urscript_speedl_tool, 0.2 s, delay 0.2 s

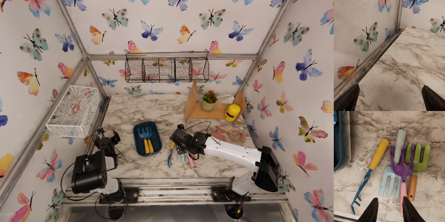R 93 749 334, -9 90 44, 96 -3 26, 35. L -381 801 430, -44 30 85, 88 -2 47, 93. Camera 902, 0 79 62, 100 0 0

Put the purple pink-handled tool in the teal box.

speedl(in_tool([-0.091, 0.088, 0.068, -0.01, -0.10, -0.02]), a=5) # right
rq_move(156) # right
speedl(in_tool([0.000, 0.000, 0.000, 0.00, 0.00, 0.00]), a=5) # left
rq_move(0) # left
